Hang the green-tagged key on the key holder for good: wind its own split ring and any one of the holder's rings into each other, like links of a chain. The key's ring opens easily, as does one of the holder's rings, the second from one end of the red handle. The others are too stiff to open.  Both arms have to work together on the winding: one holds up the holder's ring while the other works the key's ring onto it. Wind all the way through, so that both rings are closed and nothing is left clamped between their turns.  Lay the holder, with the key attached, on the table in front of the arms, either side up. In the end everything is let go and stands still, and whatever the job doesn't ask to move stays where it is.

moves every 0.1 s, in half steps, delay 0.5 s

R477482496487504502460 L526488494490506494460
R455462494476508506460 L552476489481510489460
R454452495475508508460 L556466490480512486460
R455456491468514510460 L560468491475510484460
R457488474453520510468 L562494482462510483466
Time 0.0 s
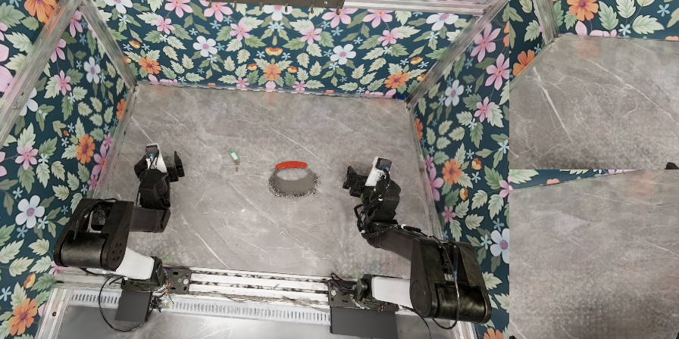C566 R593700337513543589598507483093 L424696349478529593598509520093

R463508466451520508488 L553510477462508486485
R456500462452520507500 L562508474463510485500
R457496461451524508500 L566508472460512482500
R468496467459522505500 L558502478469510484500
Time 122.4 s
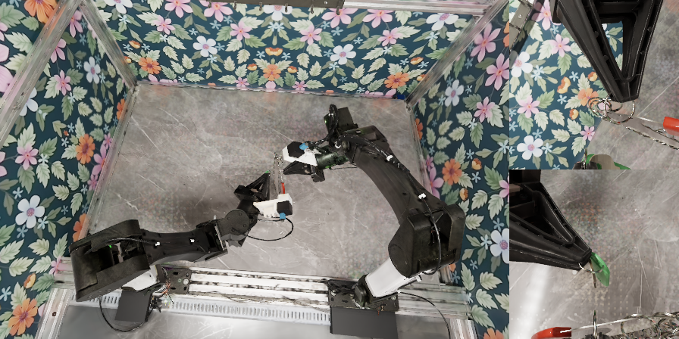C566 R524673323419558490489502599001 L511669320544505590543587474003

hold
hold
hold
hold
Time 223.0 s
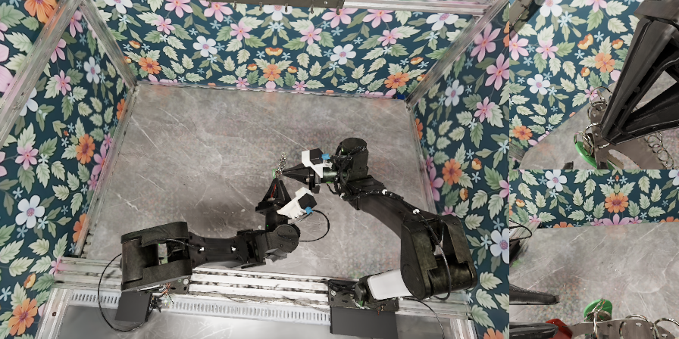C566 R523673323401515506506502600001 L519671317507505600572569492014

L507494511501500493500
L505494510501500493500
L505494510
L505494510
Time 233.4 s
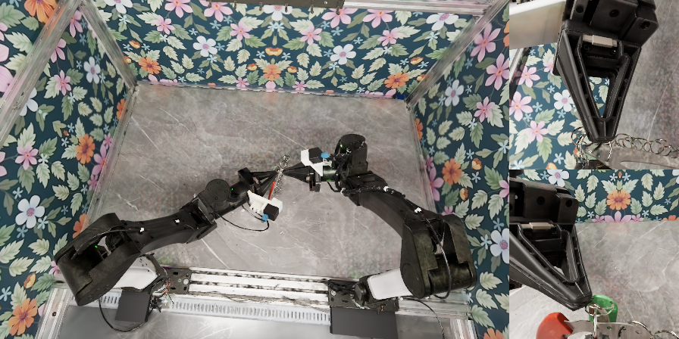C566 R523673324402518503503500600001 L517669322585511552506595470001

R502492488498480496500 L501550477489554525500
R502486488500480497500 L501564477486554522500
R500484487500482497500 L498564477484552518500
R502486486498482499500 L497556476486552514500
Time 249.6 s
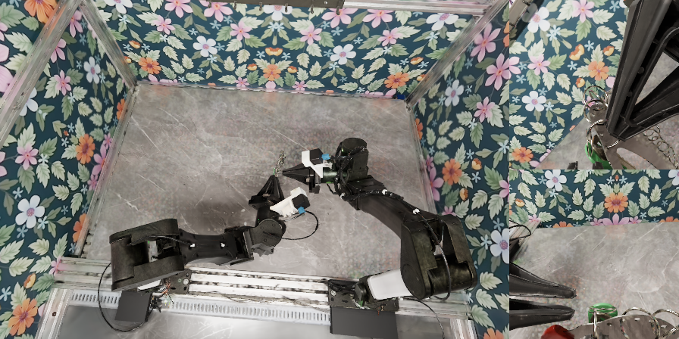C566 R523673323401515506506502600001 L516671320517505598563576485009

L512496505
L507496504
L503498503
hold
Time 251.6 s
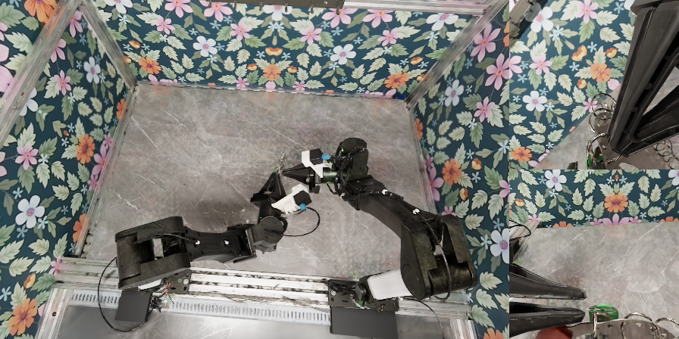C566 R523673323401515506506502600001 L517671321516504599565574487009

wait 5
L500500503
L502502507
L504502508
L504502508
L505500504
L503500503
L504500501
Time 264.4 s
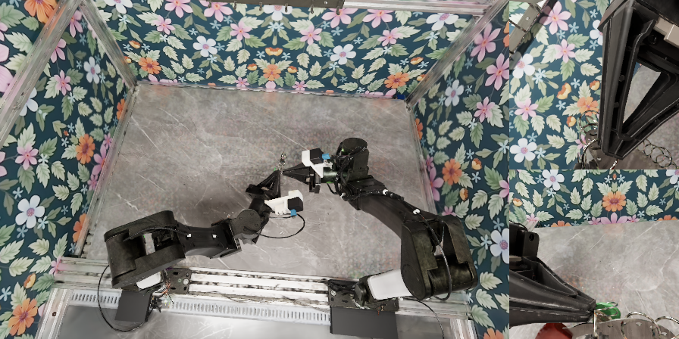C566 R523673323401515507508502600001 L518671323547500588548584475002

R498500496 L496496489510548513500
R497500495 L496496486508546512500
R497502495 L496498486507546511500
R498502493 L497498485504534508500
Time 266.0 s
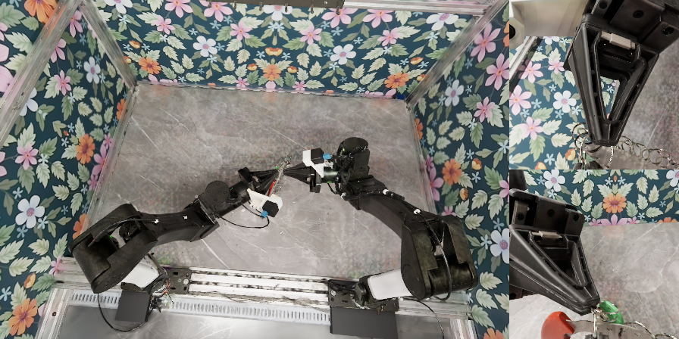C566 R523673323401514506507502600001 L518670323584503555520591463002

R502502507
R500502506
R500502506 L500500497505512497500
R500502506 L498500499511524496500
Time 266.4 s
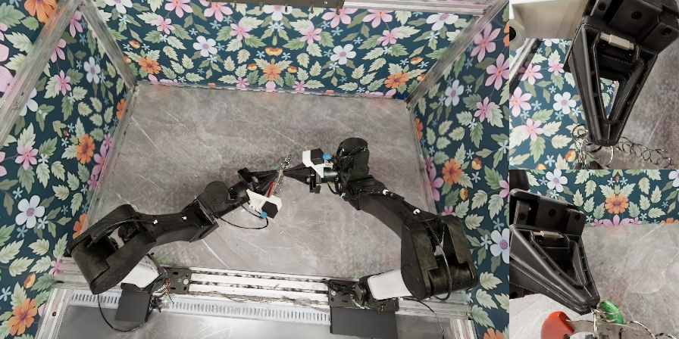C566 R523673322401514506506502600001 L518670322584503554520591463002

R502502507 L498500499514532496500
R505502507 L500498497518536494500
R505500507 L501498496518538494500
R503500505 L503498497520540496500
R505500507 L504498498518542497500
R503500505 L505496497518542497500
R505500504 L505496497518544497500
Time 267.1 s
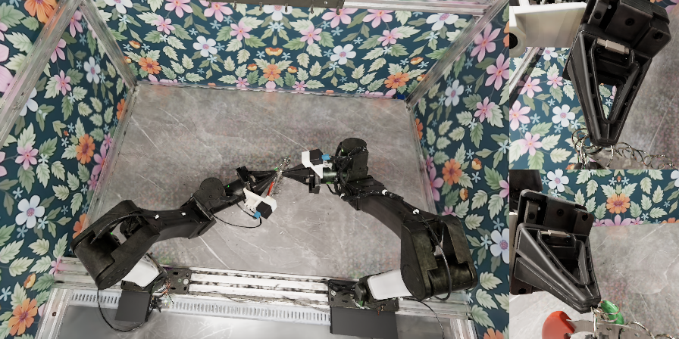C566 R522673322401514505505502600001 L517670322590500543517592465002

R505500504 L505496497517544496500
R503500503 L505496497517544496500
L504494495517544496500
L502494494514544496500
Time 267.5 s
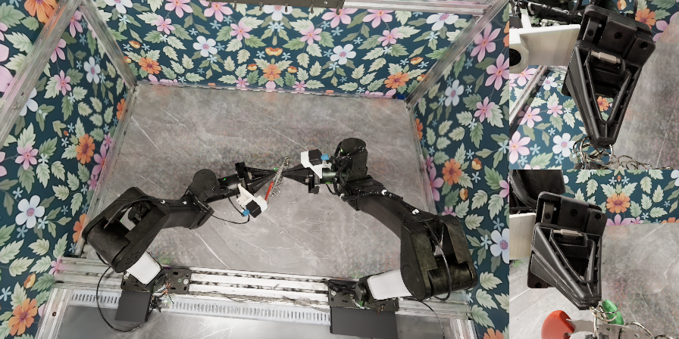C566 R522673322401515505506502600001 L516670322597495524513594469002

L502496494514546496500
L502496494510534498500
L504496493507522498500
L502496491503512500500
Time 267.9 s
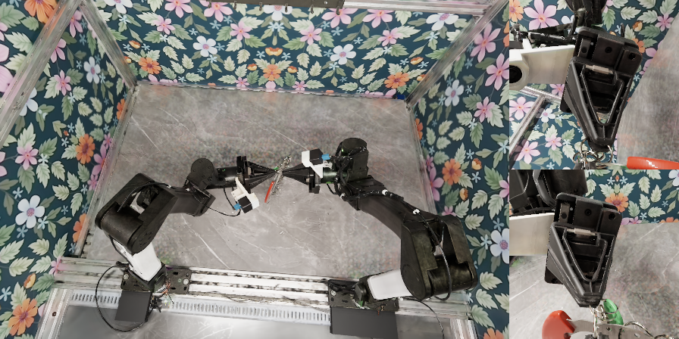C566 R523673323401514506506502600001 L516670323600492504509596474002

L502496494501508498500
R499502502 L504498498501506498500
R500504503 L506498500
R500504503 L506498500
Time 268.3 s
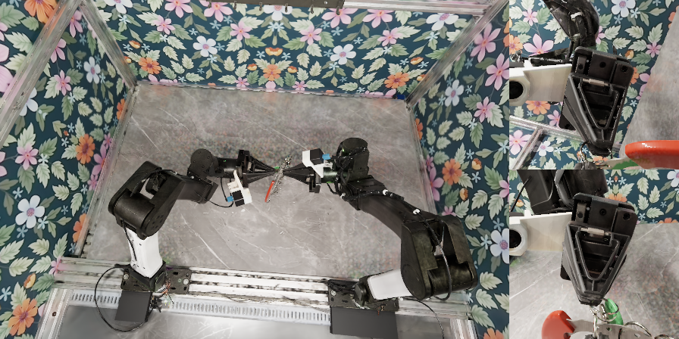C566 R523673323401514506506501600001 L516670323599491487506597477001

R500502503 L505498497
hold
L502504501
R498492499 L500510503
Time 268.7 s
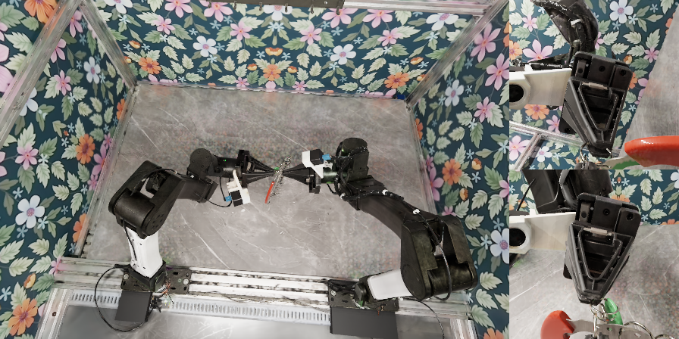C566 R523673322401514505505501600001 L516670323599491485505597477001

R498492499 L502510504
R498492499 L502510504
R498492499 L500506503
R498492499 L500504503
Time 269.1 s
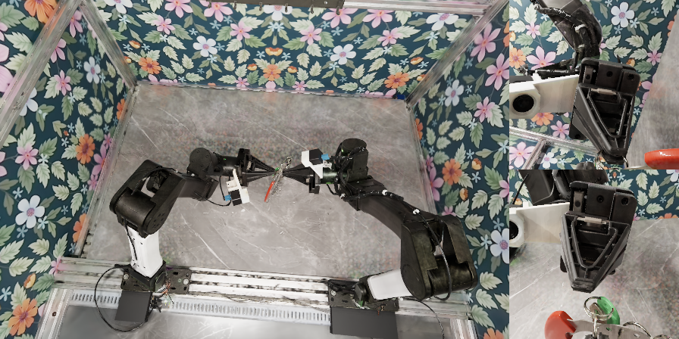C566 R523674323401516507508504600001 L516668322598490483506598480000

R498492499 L500504503
R500492500 L502506501
R500494500 L500506500
R500496500 L500506500
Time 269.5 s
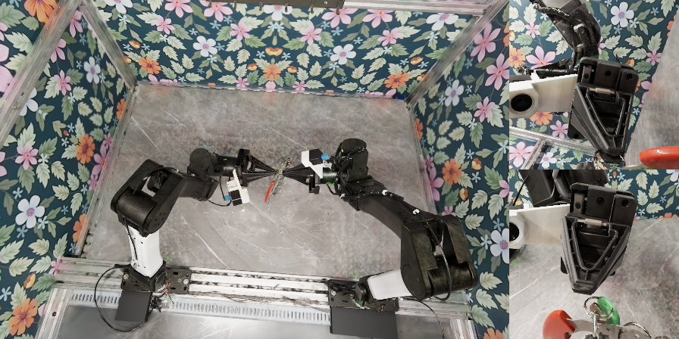C566 R523674323401516507508504600001 L516669322598490484506598480000

L500506500
L500506500
L500506500
L500506500
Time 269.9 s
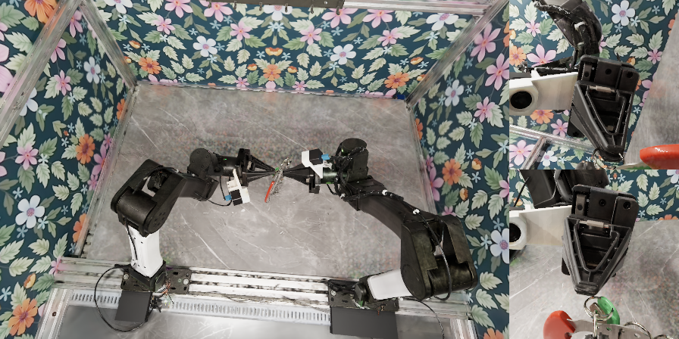C566 R523674323401515507507503600001 L516669323598490484507598480000

L500506500
L494506500
L487506502
L485504503499500502514
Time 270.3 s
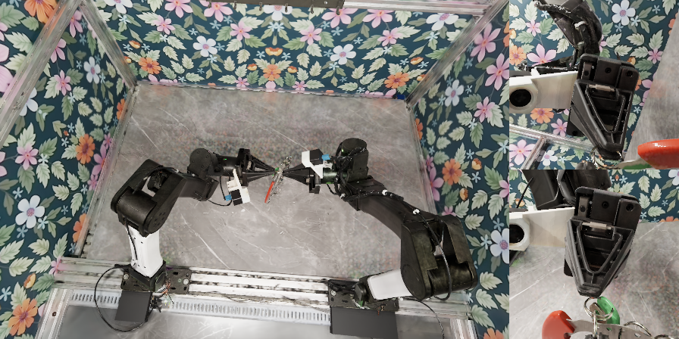C566 R523673322401515506506502600001 L516669323598490484507598479000

L483502501499502502510
L487500500493488505500
L493496496488476508500
L498488493487464512500
L503474500491458511500
L507480504490456512500
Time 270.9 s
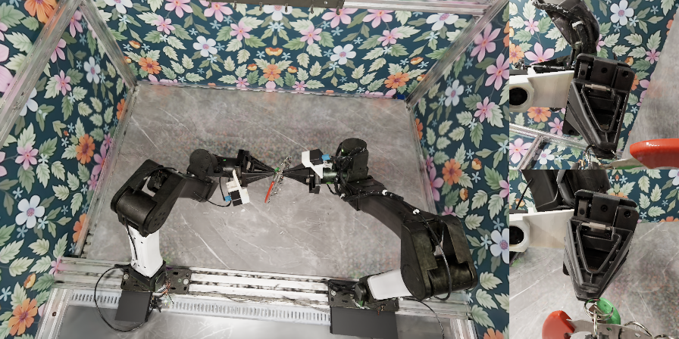C566 R523673322401515506506502600001 L515670323598491485506597478011

L505494510484452515500
L504502511482450519500
L501498511483450517500
L498496512483450517500
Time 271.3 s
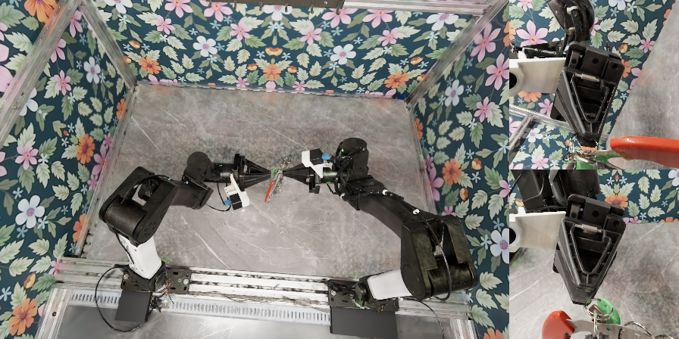C566 R523673323401515506506502600001 L514670321600495499504595470011

L495500512483450517500
L494500513488462514500
L496500515494474508500
L496498517497486503500
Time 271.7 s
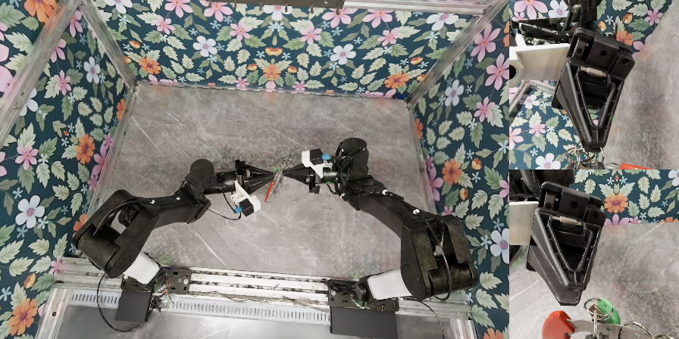C566 R523673323401515506506502600001 L516670319598504520504592461011

L500490513500492500500
L502482507
L503478503
L504476501505502494500
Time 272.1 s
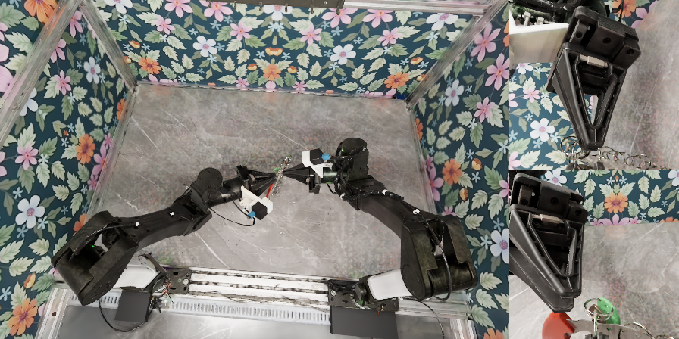C566 R523673323401515506506502600001 L517671319592515537504590456011

L504472501505502494500
L506472500506502492500
L506472500506502492500
L504472501505502494500
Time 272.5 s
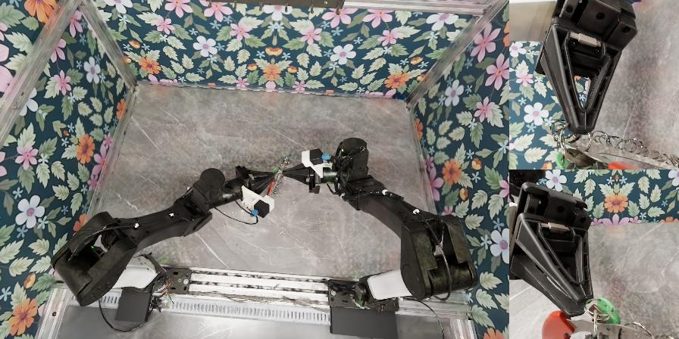C566 R523673323401515506506502600001 L515673321589518541503589454011

L504472501505502494500
L504476501505502494500
L503482500504502495500
L501488498
L500492497
L500494497
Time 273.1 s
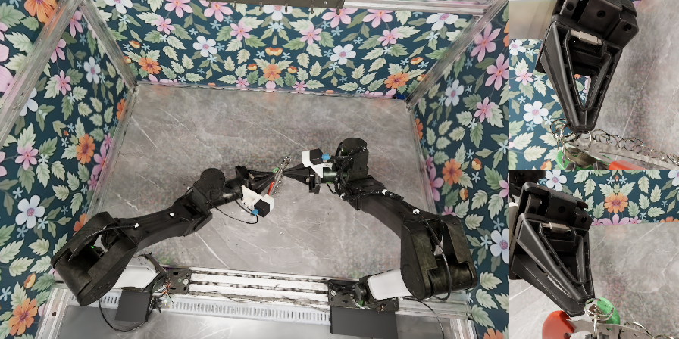C566 R523673323401515506506502600001 L516672321589517541504589454011

hold
hold
hold
hold
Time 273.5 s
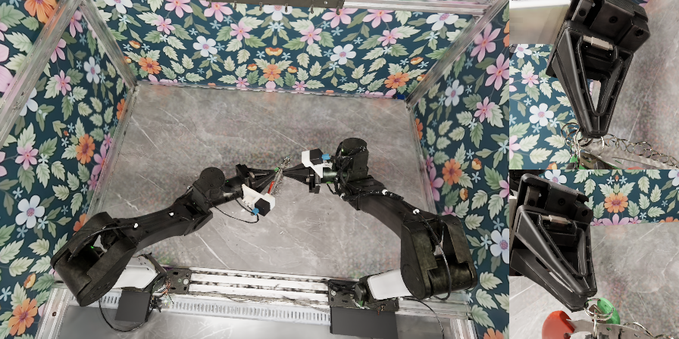C566 R523673323401515506506502600001 L516670322590515541505589455011

L502504504
L504506508
L505508510
L508510509
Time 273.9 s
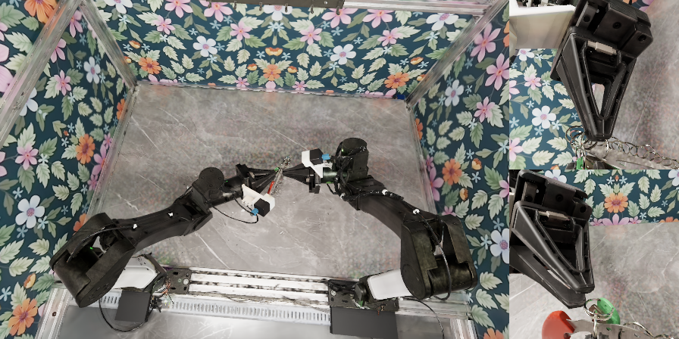C566 R523673323401515506506502600001 L516670321590514541506590456011

L511516509
L511520509
L509520508
L505520507
L502518507
L502518507
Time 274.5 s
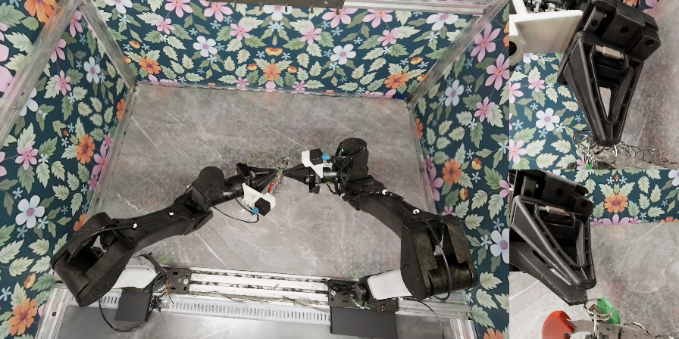C566 R523673323401515506506502600001 L517668322591513541507590457011

L503518505
L502516504
L500510503
L500504503
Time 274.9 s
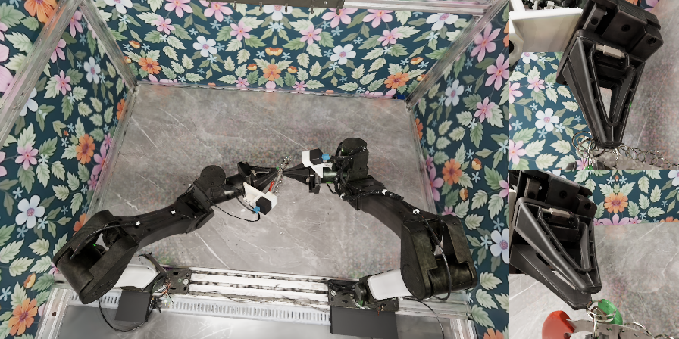C566 R523673323401515506506502600001 L517668322591513541507590457011

hold
hold
hold
hold
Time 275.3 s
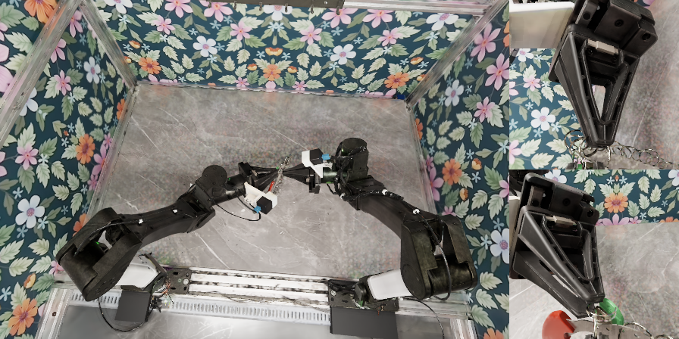C566 R523673323401515506506502600001 L518670323590514540506590456011

hold
hold
hold
hold
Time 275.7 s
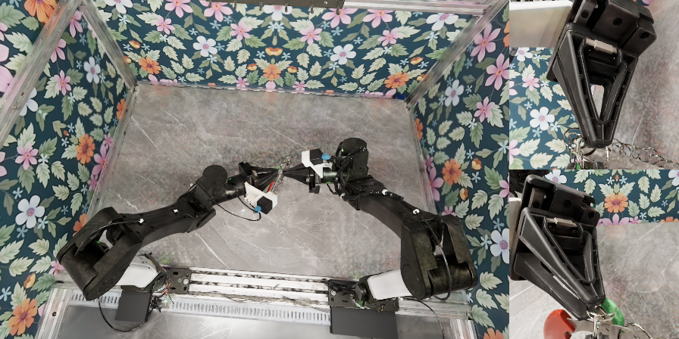C566 R523673323401515506506502600001 L518671323590515540505589456011

L499498502
L500498503
L500498503500500500495
L502500501500500500495
L500504500499500502495
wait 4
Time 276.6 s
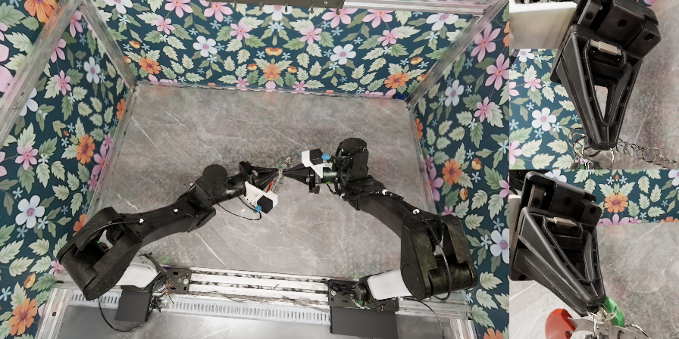C566 R523673323401515506506502600001 L518670323590514540506590456003

L500502500500500500508
hold
hold
hold
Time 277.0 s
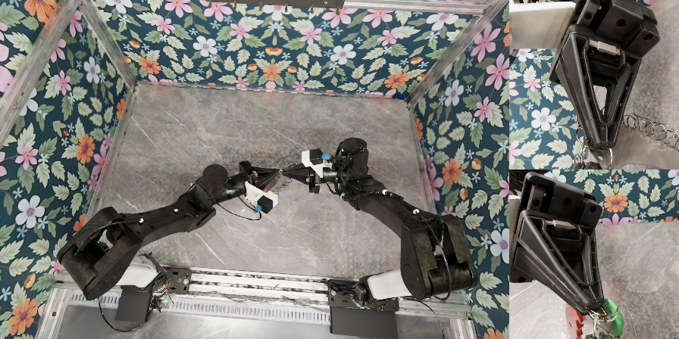C566 R523673323401515506507502600001 L518670323590514540506590456002

hold
hold
hold
hold
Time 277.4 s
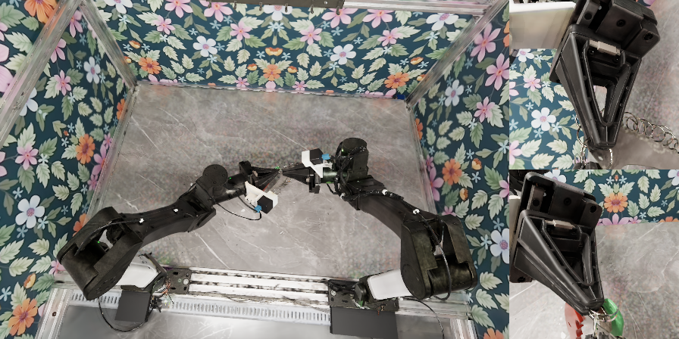C566 R523673323401515506507502600001 L518670323590514540506590456003

hold
hold
R498498499501494498500 L498500499504510498500
R498498499501490498500 L497500497510520495500
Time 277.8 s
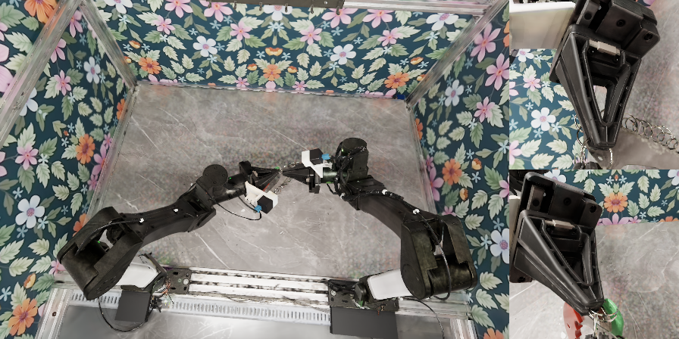C566 R523673323401515506507502600001 L518670323590514540506590456003

R498498499501486496500 L497500497514526493500
R500498494501482496500 L497498495516530493500
R501496490500478494500 L498496490516534493500
R503496487500478494500 L499496486515536495500
R504498483498478493500 L499496483515538497500
R505502478496478492500 L500498479515538497500
R505502475494476492500 L500500479514540499500
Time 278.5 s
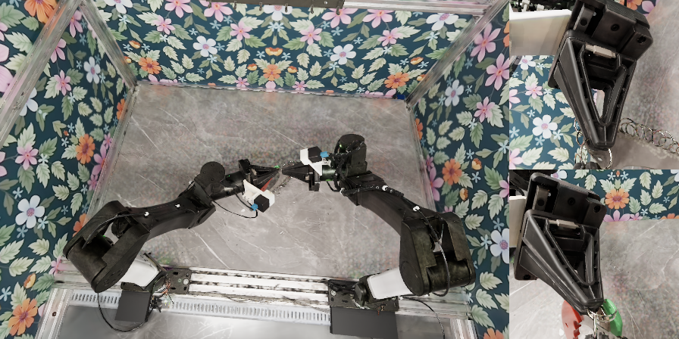C566 R522674324402518503504502600001 L518671325594510534505591459003

R506504474492478491500 L501500477514540499500
R506504471492484494500 L499500476510532501500
R505504470493490496500 L501500474507524501500
R505504473491494498500 L501500477504516501500
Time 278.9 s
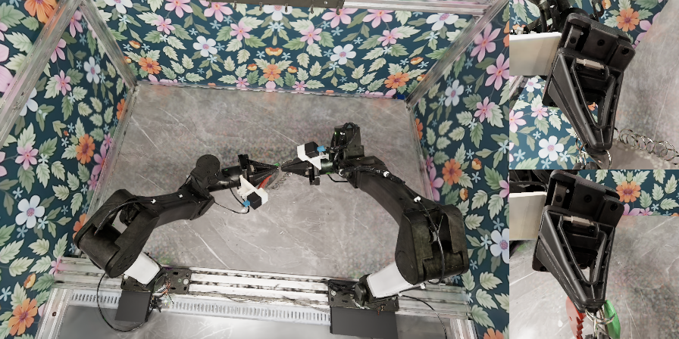C566 R522673326403524495494498600001 L517670326598505521503593464003

R504504483491496498500 L500498484503510500500
R503502487493498499500 L499498489503508500500
R501502490493498499500 L498498493503506500500
R501502493493500499500 L500498494
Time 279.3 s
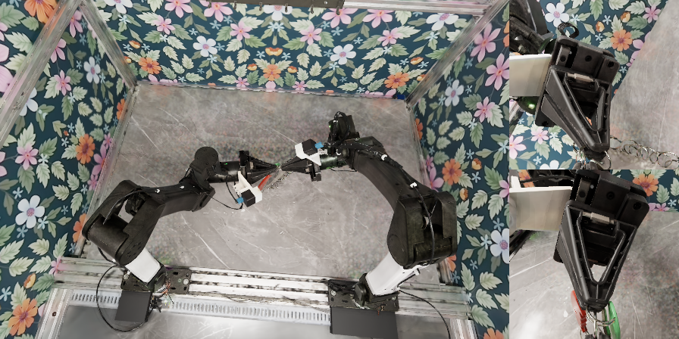C566 R522673325405527487486498599001 L517670325600503508500595468003

R501502496 L498498496
hold
hold
hold
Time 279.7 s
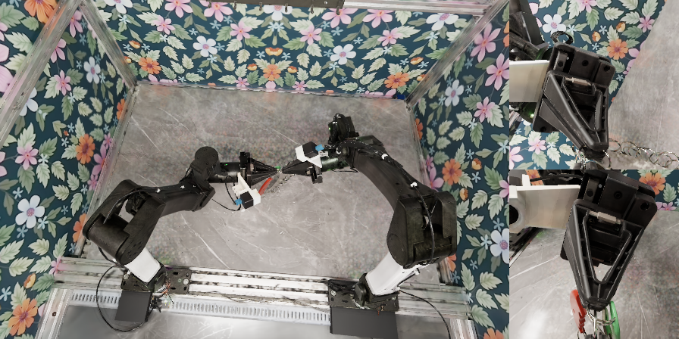C566 R523673323405528485484499599001 L518670323600503505498595469003

hold
hold
hold
hold
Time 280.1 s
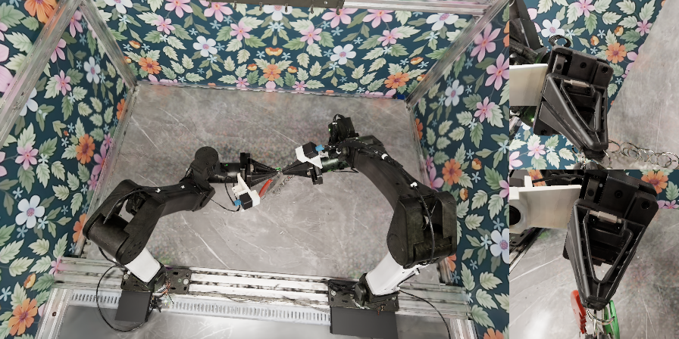C566 R523673323405528485484501599001 L518670323600503503498595469003

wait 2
R500502500500496497500 L500498503503508500500
R500500500502490491500 L497496503506518500500
R500500500503486487500 L499498502507526501500
R502504494504482483500 L501500496506532502500
R506510487504482477500 L502504486505536504500
R507514482502482476500 L503508481502540504500
